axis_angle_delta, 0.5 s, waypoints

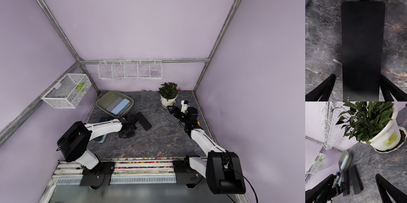R 361 -216 191, 79 55 -27, 14 -59 -80, 89. L 263 149 25, 28 18 -94, 50 -87 -1, 89. Camera -54 -63 794, 63 -1 -77, -2 -100 0

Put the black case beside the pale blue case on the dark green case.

right position: 0.0 0.0 0.0; gripper: 8.9
left position: 0.6 -0.4 0.1; rotation: 0.57 0.60 -0.56 0.5; gripper: 8.9
